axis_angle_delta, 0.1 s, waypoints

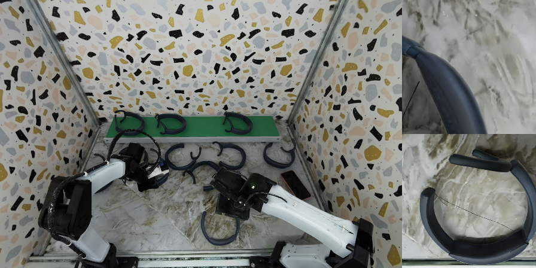R 143 -118 166, 18 16 -97, -16 -97 -19, 54. L 306 176 57, 13 -42 -90, -93 -37 4, 20. Camera -144 -25 876, 68 0 -74, -1 -100 0

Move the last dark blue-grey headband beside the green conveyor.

right position: -4.3 -3.6 -1.7; rotation: -0.77 -0.62 -0.13 14.1
left position: 0.2 0.2 -0.7; rotation: -0.09 0.39 0.92 1.5; gripper: 0.0
